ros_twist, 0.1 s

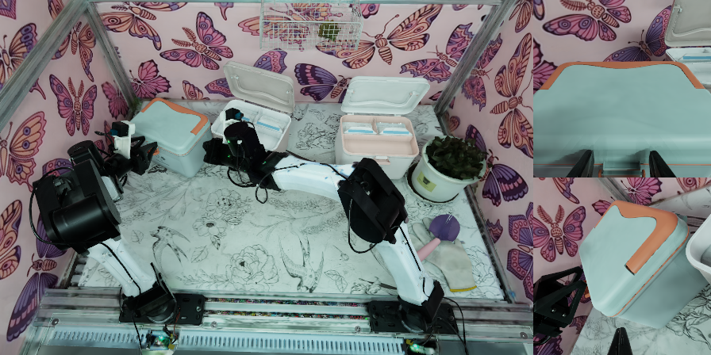R 392 227 174, 57 75 -34, 41 -61 -67, 0. L 417 403 151, 89 -42 -19, -43 -90 -2, 40. Camera -161 37 842, 56 3 -83, 4 -100 -1

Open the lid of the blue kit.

right_twist: {linear: {x: 0.005, y: 0.016, z: 0.002}, angular: {x: 0.00, y: 0.00, z: 0.00}}
right_gripper: {position: 0.000}
left_twist: {linear: {x: 0.002, y: 0.008, z: -0.001}, angular: {x: 0.02, y: 0.04, z: 0.00}}
left_gripper: {position: 0.040}
